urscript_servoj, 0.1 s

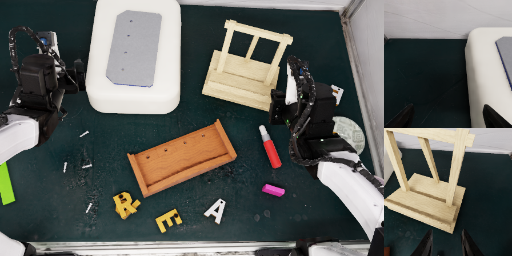R joints 6 77 37 5 1 1, 386 -273 137, 82 5 -57, 6 -100 0, 36. L joints -9 99 48 22 -11 -3, 471 266 123, 88 6 -47, 4 -100 -5, 86. Camera -5 5 860, 38 -7 -92, -3 -100 7
servoj([0.0972, 1.3481, 0.6456, 0.0938, 0.0243, 0.0257]) # right
rq_move(157) # right
servoj([-0.1543, 1.7327, 0.8387, 0.3898, -0.1915, -0.0558]) # left
rq_move(22) # left

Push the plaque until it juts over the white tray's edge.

servoj([0.1648, 1.3454, 0.7590, -0.1739, 0.0573, 0.0237]) # right
rq_move(160) # right
servoj([-0.2115, 1.8201, 1.0194, 0.2574, -0.2364, -0.0484]) # left
rq_move(23) # left
